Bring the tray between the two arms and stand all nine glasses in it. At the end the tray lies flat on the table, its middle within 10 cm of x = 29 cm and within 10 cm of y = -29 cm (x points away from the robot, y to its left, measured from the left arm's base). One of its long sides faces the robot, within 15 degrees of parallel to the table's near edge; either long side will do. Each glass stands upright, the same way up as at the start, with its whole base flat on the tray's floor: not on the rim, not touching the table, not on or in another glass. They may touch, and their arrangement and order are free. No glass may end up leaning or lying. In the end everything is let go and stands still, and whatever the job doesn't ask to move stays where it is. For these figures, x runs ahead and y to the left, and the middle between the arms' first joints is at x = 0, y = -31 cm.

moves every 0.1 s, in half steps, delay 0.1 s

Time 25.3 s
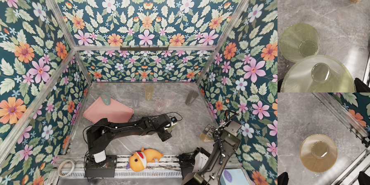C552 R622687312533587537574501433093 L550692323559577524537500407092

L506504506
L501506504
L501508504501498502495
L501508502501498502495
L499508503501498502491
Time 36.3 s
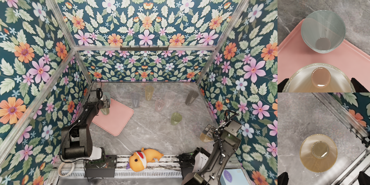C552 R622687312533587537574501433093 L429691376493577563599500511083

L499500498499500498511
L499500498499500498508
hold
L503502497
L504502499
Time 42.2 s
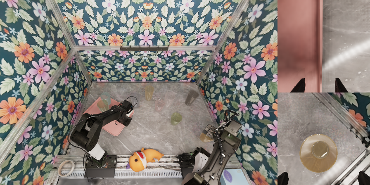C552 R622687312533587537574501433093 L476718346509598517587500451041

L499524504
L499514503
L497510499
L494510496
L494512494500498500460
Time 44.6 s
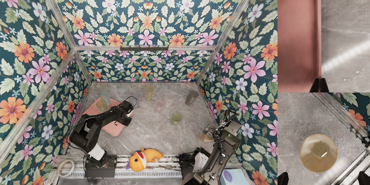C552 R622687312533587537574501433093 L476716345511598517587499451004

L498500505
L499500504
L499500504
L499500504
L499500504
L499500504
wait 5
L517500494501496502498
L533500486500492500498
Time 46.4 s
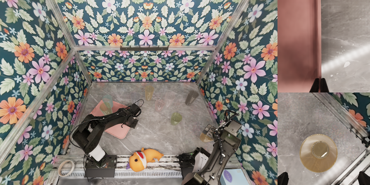C552 R622687312533587537574501433093 L490715340509597521591501459004

L561510481494470500498
L578510480494468500498
L558512478494476500498
L559512480494474500498
L560514484492472501498
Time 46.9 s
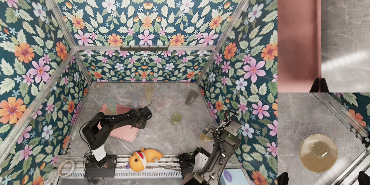C552 R622687312533587537574501433093 L504714338507597523596500472004

L576516487492468503498
L556516483492476503498
L554516484491476503498
L556516489491474503498
L572518494491472505498
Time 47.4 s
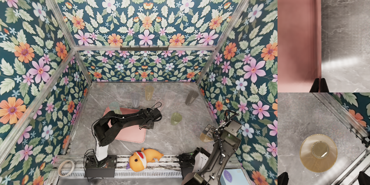C552 R622687312533587537574501433093 L519713340505597524599498487004

L550520487491480505498
L550520487489480506498
L546520493489478506498
L553520501490478508498
L545524491490482508498
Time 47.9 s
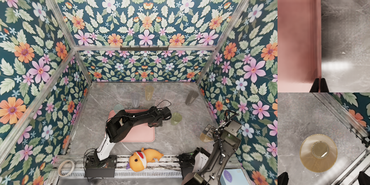C552 R622687312533587537574501433093 L533713343503597525600496501004

L521524482488488508498
L513526483489490510498
L510528486489490510498
L513532487491492510498
L502538482489496510498
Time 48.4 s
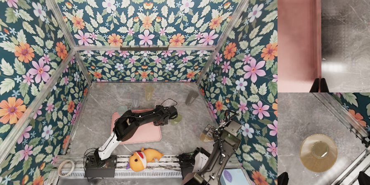C552 R622687312533587537574501433093 L541713345502597525600496508004

L497542478490498508498
L495542479490498508498
L495544479489498506498
L492550477490498508498
L490552478489498506498
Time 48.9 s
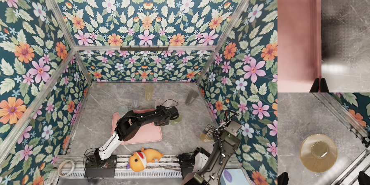C552 R622687312533587537574501433093 L541715344500597525600497509004

L491550480489498506498
L491548480489498506498
L492544482489498506498
L491544480489498506498
L491544480489498506498
L491544480489498506498
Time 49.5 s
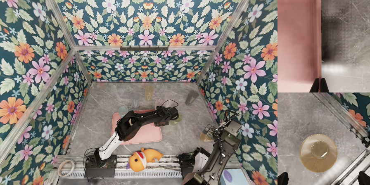C552 R622687312533587537574501433093 L541716344500597525600498509004

L492540482489498506498
L494528483491498503498
L497510486492498501498
L496508489494498500498
L496508489494498500498
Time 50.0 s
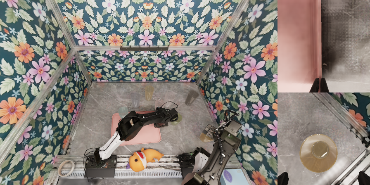C552 R622687312533587537574501433093 L540720343498597524600500509004

L497508491494500500498
R499514511499494498500 L497508491494500500540
R499530522499490498500 L497508491494500500540
R499542522499490498500 L498504494496502501527
R501546516 L498496507503504503500
R508542510 L498484511506506504500
R509540508 L498474511506506504500
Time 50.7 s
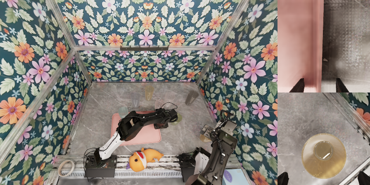C552 R620694314530588538578501437093 L541722341499598518599498512043

R511538509 L497466510506506504500
R512536511 L499458511507504502500
R517534519505500496500 L497444510507504502500
R524534526 L497428510507504502500
R529530535 L499408511507504502500
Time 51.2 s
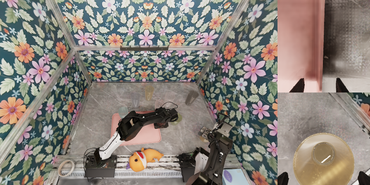C552 R622702315530588538577501437093 L540719341498598518599500512043

R533524540 L499396511508504499500
R526512531504500494500 L492392509509504501500
R518502521506500494500 L484394508508506504500
R510498511504500494500 L474394517510508503500
R506500504 L466396531513510502500
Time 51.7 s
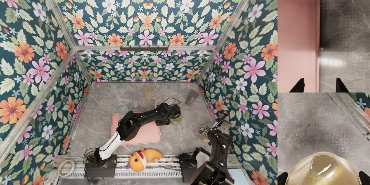C552 R626705320530587538578501437093 L542706342499598518599499511043

R503502503501502497495 L452408544517512500500
R503502501501500497495 L445414557521514499500
R502502499501502497491 L437418575525514498500
R501502497500502500491 L436428583527518497500
R501502497500502500491 L439434588528520497500
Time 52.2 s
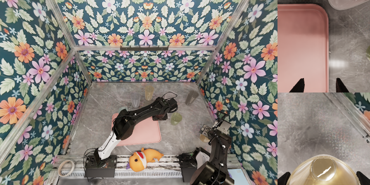C552 R626705320531587539577500437083 L533697349499597522600499506043

R500500500500500500491 L458442569527518497500
R500484500500500500495 L465440565526518495500
R500468500500500500495 L467440564528518495500
R500448500500500500495 L458438569528518495540
R501430502502500499506 L454434575528518495540
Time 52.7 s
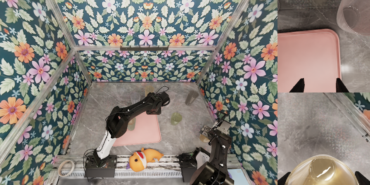C552 R626704320531587538577500437082 L525694358502596528600499497062

R501428504 L451430580530516496531
R497438499 L454432577530518496511
R494462496 L452432576530520496506
R494476496 L449430581532520495500
R497486497 L445426586532520495500
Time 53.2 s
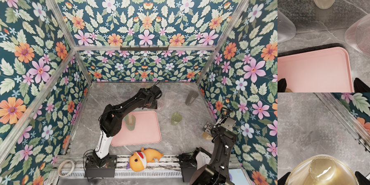C552 R626695320532587539577500437082 L515690371505593536599498490093

R498484501 L462432568530518494500
R501482504 L465432565530520494500
R501482504 L463432565530522494500
R501484504 L456426576530522494500
R501490502 L465428565527518493500
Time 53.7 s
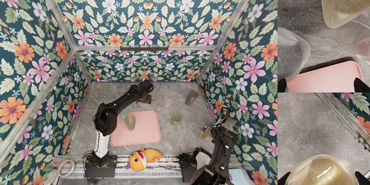C552 R626693320532587539577500437082 L506686383510590543598498481093

R500496500 L461426566530518494500
L466420567532522493500
L463416572533522493500
L467418564532518493500
L470418561532516493500
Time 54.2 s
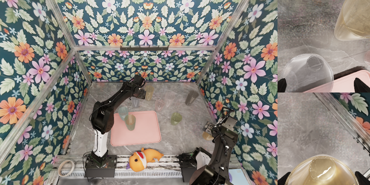C552 R626693320532587538577500436082 L496684393514587548597499475093

L482416553531516492500
L488416551531516492500
L490418546529512492500
L490420544528510495500
L493424541526510495500
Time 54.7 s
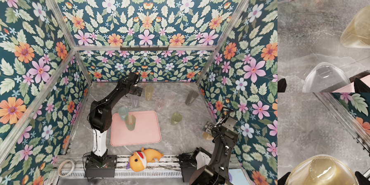C552 R626693320532587538577500437082 L492681398518584551595498469093

L492428539526508495500
L491436537524508496500
L489440536522508497500
L490440537522506497500
L495442534522506497500
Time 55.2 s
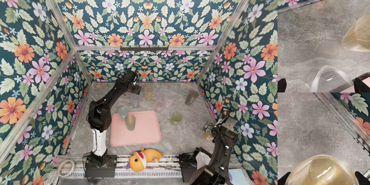C552 R626693320532587539577500437082 L490678401520582553594498466093

L497448528520504497500
L500454525518504498500
L500454523518504496500
L500454523518504496500
L500454523518502496500
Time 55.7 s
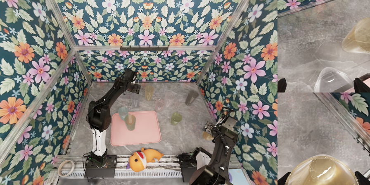C552 R626693320532587539577500437082 L490677402522581554594498465093

L499458522516502499500
L501464515514502497500
L501476508508500499500
L498486501
L497488499
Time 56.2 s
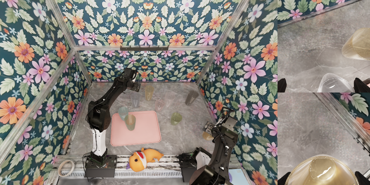C552 R626693320532587539577500437082 L490673405523577559593500464093

L497490497
L497490497
L497492497
L499494496
hold
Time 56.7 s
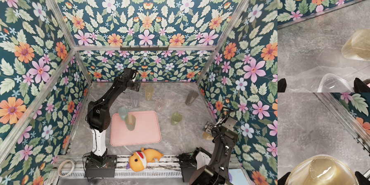C552 R626693320532587539577500437082 L490672405523577560593500464093

hold
hold
L499504498
L499504498
hold
L499504498
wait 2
R496478501500498500500
R489458499
R467454496498488501500
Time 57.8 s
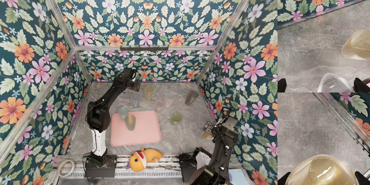C552 R626689321533585540577500437082 L490672405523577560593500464093

R444470490495480504500
R423498480491474505500
R418512475489474506500
R418516475489474506500
R421522474487478506500
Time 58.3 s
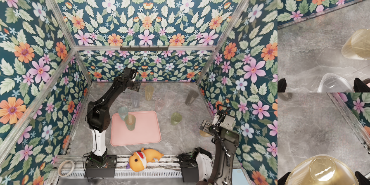C552 R613683322524584549589501455082 L490672405523577560593500464093

R428524474487480505500
R432524475488482502500
R438522475489484499500
R442522478489486498500
R447522480490490497500
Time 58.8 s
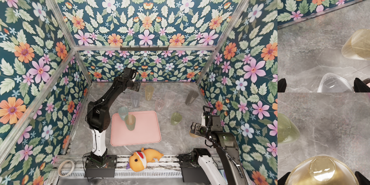C552 R595684321508585552598504479082 L490672405523577560593500464093

R451520485492492494500
R454520490494492494500
R456518496495492491500
R456514500497490491500
R451510506499488492500
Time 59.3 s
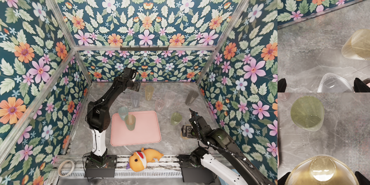C552 R580686319498587549600504498082 L490672405523577560593500464093

R448506514502486493500
R443500519505484496500
R440498523507482496500
R436498524508478497500
R434498525508476497500
